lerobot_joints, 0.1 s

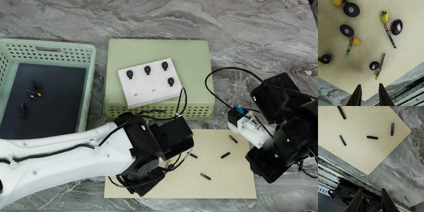R joints 23 67 51 -74 1 -14, 155 -241 118, 0 0 -100, 60 -80 0, 30. L joints -63 106 70 -53 -2 -13, 154 16 42, 4 1 -100, -77 -64 -4, 26. Camera 4 9 712, 43 -6 -90, -3 -100 6
{"right_j1.pos": 22.5, "right_j2.pos": 66.9, "right_j3.pos": 50.7, "right_j4.pos": -73.7, "right_j5.pos": 0.8, "right_j6.pos": -14.4, "right_grip.pos": 32, "left_j1.pos": -63.1, "left_j2.pos": 105.9, "left_j3.pos": 69.5, "left_j4.pos": -53.1, "left_j5.pos": -2.2, "left_j6.pos": -13.2, "left_grip.pos": 28}

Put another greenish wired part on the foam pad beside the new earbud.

{"right_j1.pos": 22.5, "right_j2.pos": 66.9, "right_j3.pos": 50.7, "right_j4.pos": -73.7, "right_j5.pos": 0.8, "right_j6.pos": -14.4, "right_grip.pos": 32, "left_j1.pos": -63.7, "left_j2.pos": 107.6, "left_j3.pos": 70.4, "left_j4.pos": -53.2, "left_j5.pos": -0.4, "left_j6.pos": -11.3, "left_grip.pos": 28}
